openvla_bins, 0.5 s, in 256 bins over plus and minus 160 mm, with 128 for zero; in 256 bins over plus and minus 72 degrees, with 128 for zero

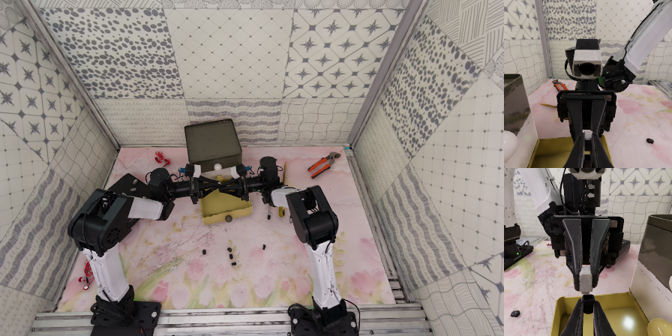R -107 76 892, -99 13 -7, -15 -78 61, 11. L -123 58 862, 99 -13 8, 15 77 -61, 9. Camera 908, 1 -61 -79

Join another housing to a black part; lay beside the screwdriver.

129 127 125 128 129 128 0 128 131 131 128 128 128 0
